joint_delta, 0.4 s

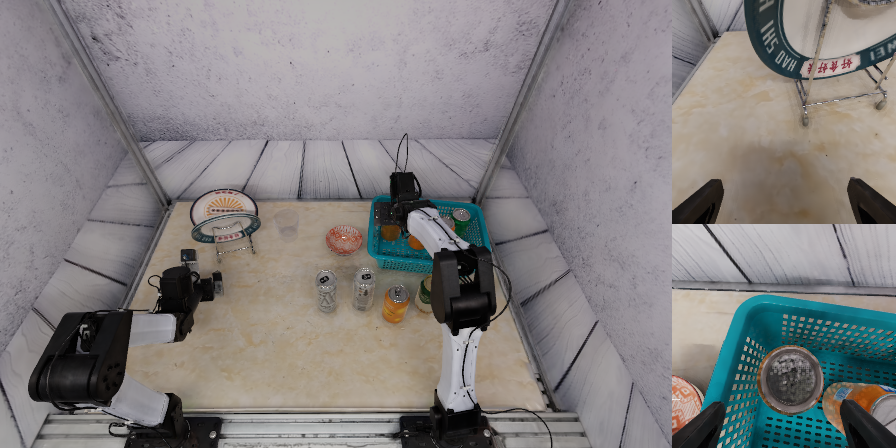R joints 9 118 97 -26 5 5, 557 -237 143, 69 1 -73, 2 -100 1, 82. L joints 0 88 24 34 -7 0, 384 329 70, 86 12 -50, 11 -99 -6, 88. Camera -140 -64 884, 66 0 -75, 0 -100 -1

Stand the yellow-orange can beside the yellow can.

R498500497509502505501
